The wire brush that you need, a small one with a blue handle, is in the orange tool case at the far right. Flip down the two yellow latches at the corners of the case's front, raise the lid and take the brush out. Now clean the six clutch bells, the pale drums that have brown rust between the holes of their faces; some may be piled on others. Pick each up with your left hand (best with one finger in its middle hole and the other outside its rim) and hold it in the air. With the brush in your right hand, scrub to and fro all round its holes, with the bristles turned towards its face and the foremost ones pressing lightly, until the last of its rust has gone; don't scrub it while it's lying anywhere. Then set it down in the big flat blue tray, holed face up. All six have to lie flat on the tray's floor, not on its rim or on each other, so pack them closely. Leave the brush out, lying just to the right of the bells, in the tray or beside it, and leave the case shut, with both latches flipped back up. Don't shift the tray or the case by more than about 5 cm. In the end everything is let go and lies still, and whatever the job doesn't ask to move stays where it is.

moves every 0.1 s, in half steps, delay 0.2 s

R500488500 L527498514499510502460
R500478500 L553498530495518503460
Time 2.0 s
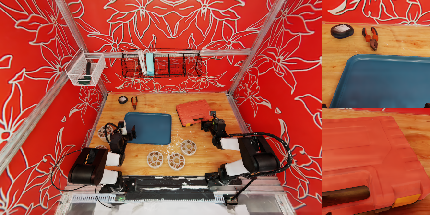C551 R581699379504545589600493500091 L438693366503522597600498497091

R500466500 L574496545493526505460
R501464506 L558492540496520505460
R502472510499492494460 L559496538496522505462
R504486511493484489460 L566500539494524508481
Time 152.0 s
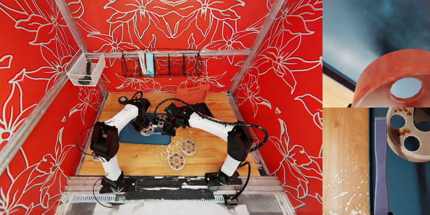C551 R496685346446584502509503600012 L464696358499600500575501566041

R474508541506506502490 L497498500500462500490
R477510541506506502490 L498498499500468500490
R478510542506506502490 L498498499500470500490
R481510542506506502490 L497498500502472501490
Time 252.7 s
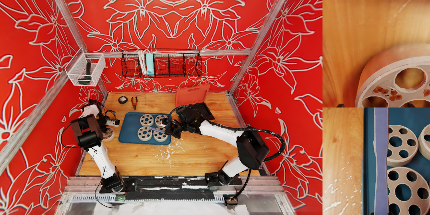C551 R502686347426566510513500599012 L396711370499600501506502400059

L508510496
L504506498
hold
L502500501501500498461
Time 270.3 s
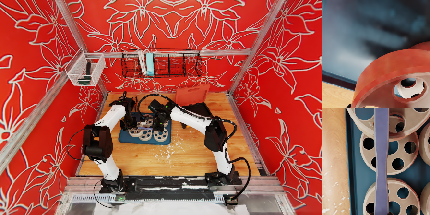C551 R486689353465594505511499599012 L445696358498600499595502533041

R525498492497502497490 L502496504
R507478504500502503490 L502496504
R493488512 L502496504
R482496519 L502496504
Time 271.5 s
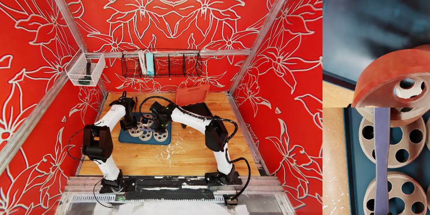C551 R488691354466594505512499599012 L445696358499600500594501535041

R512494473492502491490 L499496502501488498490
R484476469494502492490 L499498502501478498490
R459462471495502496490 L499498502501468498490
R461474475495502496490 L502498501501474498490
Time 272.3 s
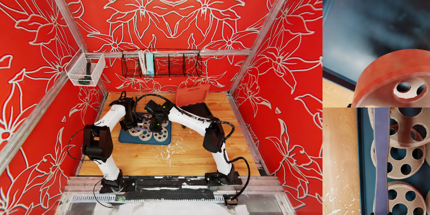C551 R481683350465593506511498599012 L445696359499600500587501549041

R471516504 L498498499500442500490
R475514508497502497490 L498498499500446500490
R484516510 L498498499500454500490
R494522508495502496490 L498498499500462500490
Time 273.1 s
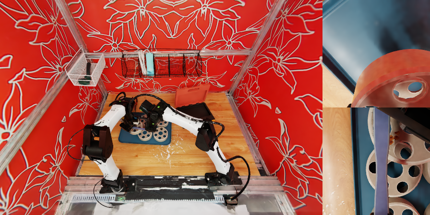C551 R474685353463593507511497599012 L445696359499600500558501581041

R499520507495502496490 L498498499500482500490
R505518504495502496490 L498498499500488500490
R506516502495502496490 L498498499500494500490
R506516502495502496490
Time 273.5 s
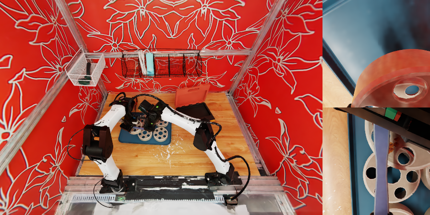C551 R472686354463593507512497599012 L446696358500600500549500587041

R506516502495502496490
R506516502495502496490
R506516502495502496490
R506514499
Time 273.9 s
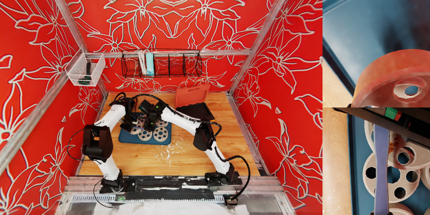C551 R472686355463593507512497599012 L446696358500600500548500588041

R504510498
R500502497
hold
hold
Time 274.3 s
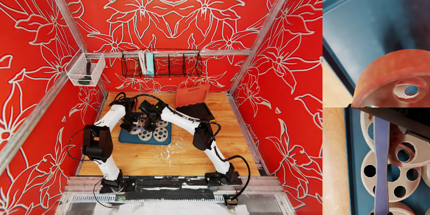C551 R473688355465593506512498599012 L446696358500600500548500588041

hold
hold
hold
hold
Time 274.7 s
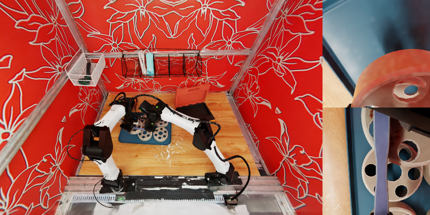C551 R473689355465594505512499599012 L446696358500600500548500588041

hold
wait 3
R523494498
R544488494
R573484487
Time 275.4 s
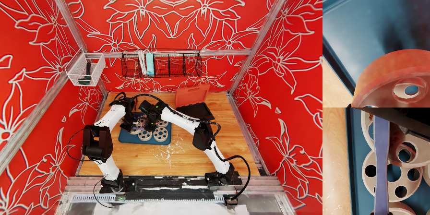C551 R473688355465593505512499599012 L446696358500600500548500588041

R588464484505500507490
R577460488506498508490
R559462476510496513490
R546468463512494517490
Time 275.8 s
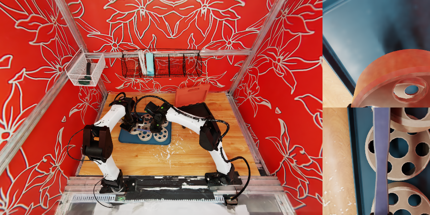C551 R484690352468595502515503599012 L446696358500600500548500588041

R548480451509494515490
R528482440509494515490
R503484433512494517490
R492494418510496516490
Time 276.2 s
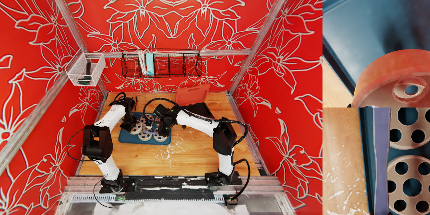C551 R495689345466594503515503599012 L446696358500600500548500588041

R490492437509498515490
R491496446510502513490
R492502447510504513490
R497510438508504512490
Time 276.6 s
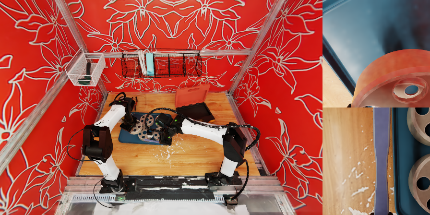C551 R494691332462592502511503599012 L446696358500600500548500588041

R496528442508502512490
R492544462510504513490
R493534486511506512490
R489536501511506512490
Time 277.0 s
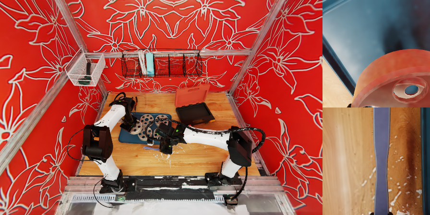C551 R495697322461592501510503599012 L446696358500600500548500588041

R484534510510504513490
R488538511510504510490
R494546508508502506490
R494542508506502505490
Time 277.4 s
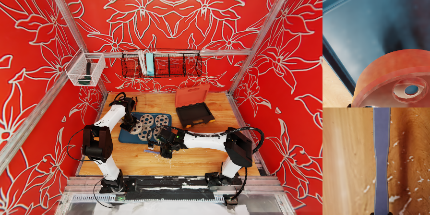C551 R495704321459591503512502599012 L446696358500600500548500588041

R495534506508500506490
R495522506506500505490
R496518505507500504490
R496518505507500504490
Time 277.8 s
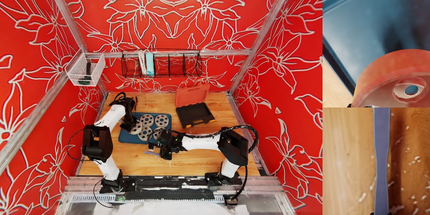C551 R495711321458591503513502599012 L446696358500600500548500588041

R500520503506500502490
R504522501506500502490
R504522501
R503522503
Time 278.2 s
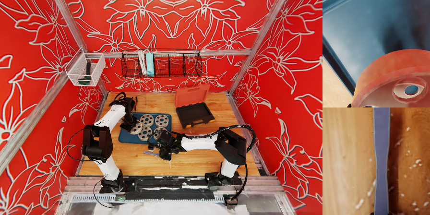C551 R494713321457590504513502599012 L446696358500600500548500588041

R503518503
R503512503
R504508501
R504508501
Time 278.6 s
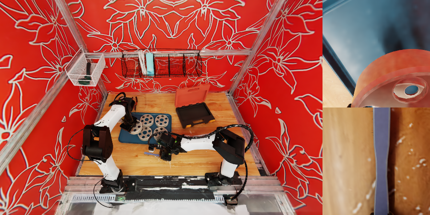C551 R494715321456590504513501599012 L446696358500600500548500588041

R507508501
R507508501
R508508499
R510508498
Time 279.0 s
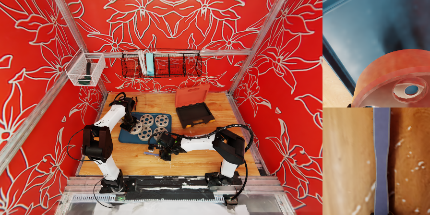C551 R493715322455589505513501599012 L446696358500600500548500588041

R511508496
R512508495499500494514
R512508495
R512508495
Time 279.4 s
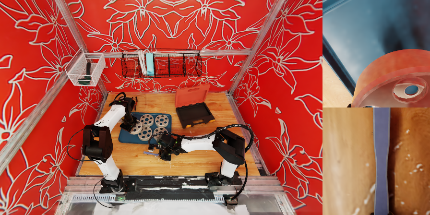C551 R493715322454589506513500599012 L446696358500600500548500588041

R508504494498500496490
R508504494498500496490
R508504496498500496493
R508504499
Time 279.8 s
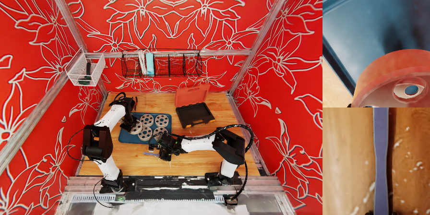C551 R493716321455589506512499599015 L446696358500600500548500588041

R508504499
R508504499
R507500501501500511500
R503496503503500528500
R503494503504500542500
R495490503505500548500
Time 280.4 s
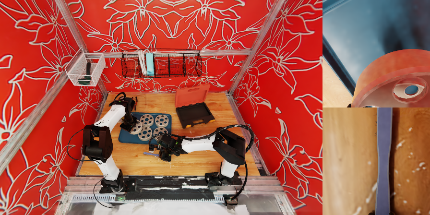C551 R493716321452587507512499599015 L446696358500600500548500588041

R488488505505498553500
R486484507505498553500
R485482506505498556500
R484478507505500556500
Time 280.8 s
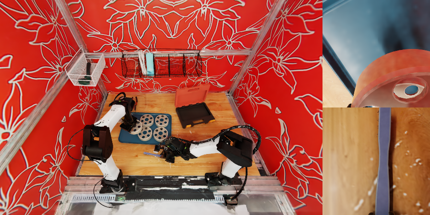C551 R495716321434574509513499599015 L446696358500600500548500588041

R484484507504500545500
R484490507505498535500
R485496506502498523500
R488502505501500514500
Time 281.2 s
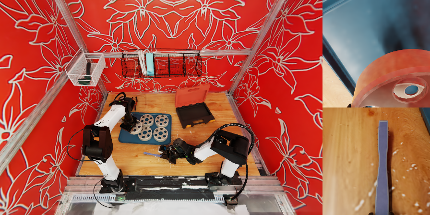C551 R495715321418556511513499599015 L446696358500600500548500588041

R493504505499500507500
R496504505
R499504504
R500504503
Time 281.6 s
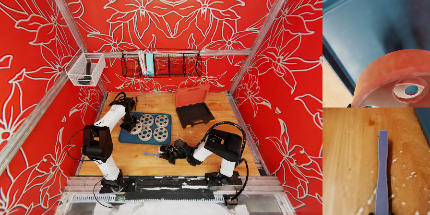C551 R493715321415551511512499599015 L446696358500600500548500588041

R500504503
R500504503
R500504503
R500504503
